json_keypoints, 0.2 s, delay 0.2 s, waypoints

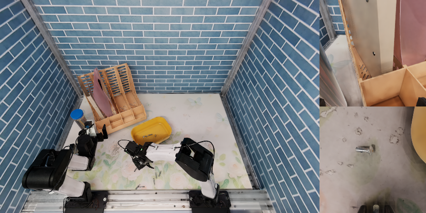R 192 43 14, 20 16 -97, 62 -78 1, 21. L 361 323 118, 97 12 -20, 12 -99 -3, 93. Camera -122 -51 901, 63 -1 -77, -1 -100 1
{"right": {"points": [167.8, 24.0, 130.2, 179.3, 58.7, 14.0, 204.9, 26.6, 14.2]}, "left": {"points": [244.4, 308.2, 142.0, 367.9, 267.0, 116.5, 354.1, 379.3, 119.6]}}

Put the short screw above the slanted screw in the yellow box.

{"right": {"points": [170.9, 24.4, 144.1, 187.1, 50.5, 27.6, 200.9, 33.7, 27.7]}}
